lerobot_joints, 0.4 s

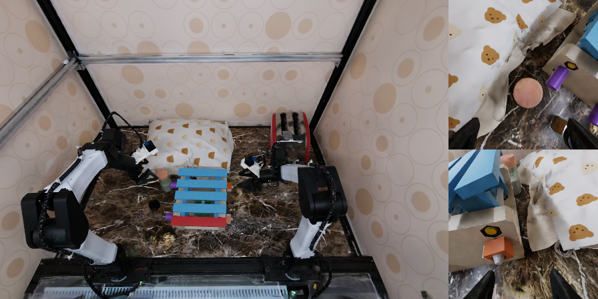R joints 4 102 52 -16 -62 -56, 327 -133 98, 13 90 -42, 97 -19 -12, 61. L joints 4 88 69 -54 31 53, 334 239 165, 29 -50 -82, -82 -57 5, 95. Camera -151 -56 866, 64 -1 -76, -1 -100 0
{"right_j1.pos": 4.1, "right_j2.pos": 102.0, "right_j3.pos": 51.7, "right_j4.pos": -16.4, "right_j5.pos": -62.0, "right_j6.pos": -56.4, "right_grip.pos": 64, "left_j1.pos": 3.7, "left_j2.pos": 88.3, "left_j3.pos": 69.4, "left_j4.pos": -53.6, "left_j5.pos": 31.0, "left_j6.pos": 53.1, "left_grip.pos": 100}

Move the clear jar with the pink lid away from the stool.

{"right_j1.pos": 5.7, "right_j2.pos": 100.2, "right_j3.pos": 53.0, "right_j4.pos": -27.4, "right_j5.pos": -59.6, "right_j6.pos": -69.1, "right_grip.pos": 63, "left_j1.pos": 2.0, "left_j2.pos": 87.6, "left_j3.pos": 66.6, "left_j4.pos": -52.9, "left_j5.pos": 26.9, "left_j6.pos": 55.4, "left_grip.pos": 100}
